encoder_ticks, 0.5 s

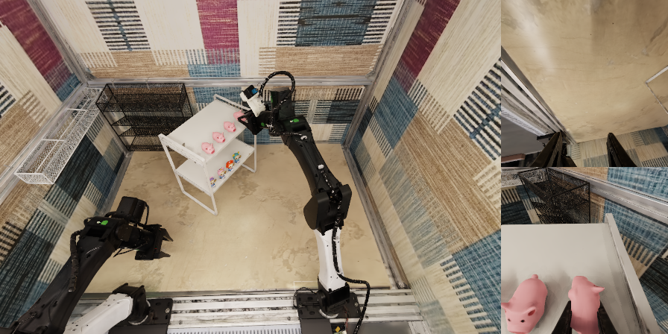R joints 18 125 136 -36 -33 -13, 545 -44 359, 57 74 -36, 79 -62 -2, 21. L joints -10 56 48 -69 23 -96, 162 212 148, 12 -42 -90, 98 -7 17, 41. Camera -117 -60 898, 63 -1 -78, -3 -100 -1
2248,3467,3600,1638,1678,1895,21,1936,2683,2591,1262,2306,960,41

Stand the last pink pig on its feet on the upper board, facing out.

2253,3472,3589,1659,1685,1899,15,1936,2683,2591,1261,2306,960,43
